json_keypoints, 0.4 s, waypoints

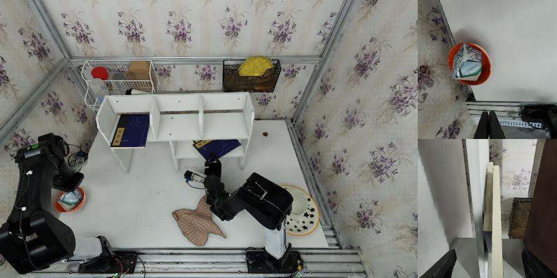R 365 -79 130, 100 2 -6, 6 -1 100, 72. L 207 440 183, 4 23 -97, -20 -95 -24, 0. Camera -138 -65 864, 65 0 -76, 0 -100 0
{"right": {"points": [245.5, -81.1, 136.6, 362.7, -78.2, 84.2, 367.8, -78.9, 175.8]}, "left": {"points": [202.3, 412.3, 299.2, 205.0, 430.9, 180.3, 209.0, 449.9, 185.0]}}

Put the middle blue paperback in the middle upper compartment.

{"right": {"points": [241.0, -52.3, 140.3, 359.3, -62.3, 91.1, 361.9, -60.7, 183.1]}, "left": {"points": [202.3, 412.3, 299.3, 205.1, 430.9, 180.4, 209.1, 449.9, 185.1]}}
